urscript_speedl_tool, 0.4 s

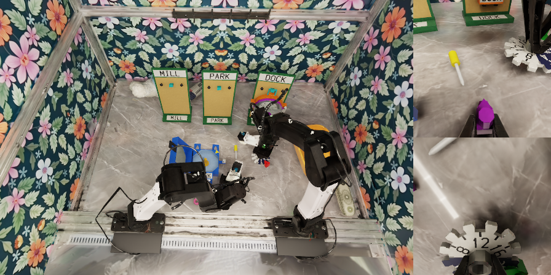R 231 937 469, 1 100 -1, 49 1 87, 21. L 131 967 408, 39 33 86, 91 -2 -41, 16. Camera 990, 0 86 51, 100 0 0

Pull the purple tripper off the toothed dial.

speedl(in_tool([0.000, 0.002, 0.000, 0.00, 0.00, 0.42]), a=5) # right
rq_move(227) # right
speedl(in_tool([0.000, 0.000, 0.000, 0.00, 0.00, -0.01]), a=5) # left
rq_move(167) # left
